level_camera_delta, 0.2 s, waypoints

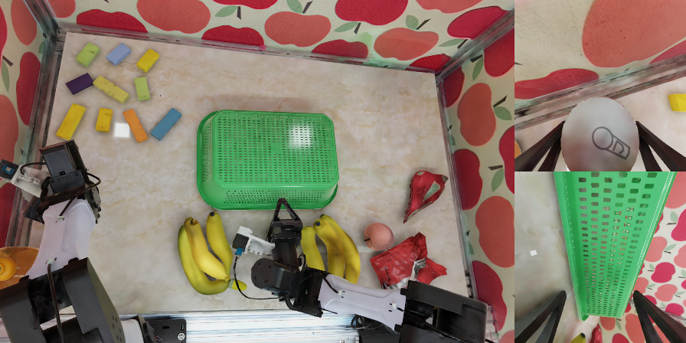R 203 794 122, -1 34 94, -6 -94 34, 88. L -321 806 161, -63 75 19, 31 1 95, 89. Camera 849, 18 95 27, 98 -19 0

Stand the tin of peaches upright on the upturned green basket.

R496497501500500502501 L500499499500500500501
